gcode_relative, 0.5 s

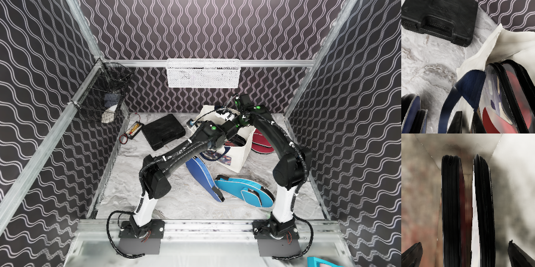R 436 -85 208, 30 49 -82, 85 -53 0, 88. L 356 40 234, 63 33 -71, 67 -68 29, 11. Camera -123 38 883, 62 0 -79, 0 -100 0

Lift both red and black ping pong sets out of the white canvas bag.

T1 G91 G1 X0.4 Y0.1 Z-1.1 A-0.1 B0.2 C-0.1 S88.1
T2 G91 G1 X0.0 Y0.0 Z0.0 A0.0 B0.0 C0.0 S5.8
